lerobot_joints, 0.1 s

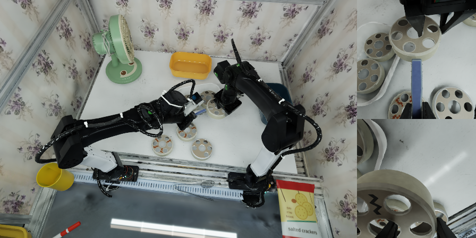R joints 26 100 90 -82 0 73, 273 -163 155, -1 0 -100, -72 -69 1, 40. L joints -57 77 56 -18 1 0, 218 -28 190, 42 -65 -63, -84 -55 0, 10. Camera -196 8 894, 49 3 -87, 7 -100 0
{"right_j1.pos": 25.6, "right_j2.pos": 100.4, "right_j3.pos": 90.0, "right_j4.pos": -81.8, "right_j5.pos": 0.3, "right_j6.pos": 73.3, "right_grip.pos": 45, "left_j1.pos": -57.4, "left_j2.pos": 76.7, "left_j3.pos": 55.9, "left_j4.pos": -18.1, "left_j5.pos": 1.3, "left_j6.pos": 0.1, "left_grip.pos": 11}

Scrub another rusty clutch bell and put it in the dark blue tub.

{"right_j1.pos": 15.1, "right_j2.pos": 100.5, "right_j3.pos": 88.7, "right_j4.pos": -79.8, "right_j5.pos": 1.4, "right_j6.pos": 60.6, "right_grip.pos": 0, "left_j1.pos": -53.8, "left_j2.pos": 70.9, "left_j3.pos": 53.0, "left_j4.pos": -20.6, "left_j5.pos": 0.6, "left_j6.pos": -0.3, "left_grip.pos": 0}
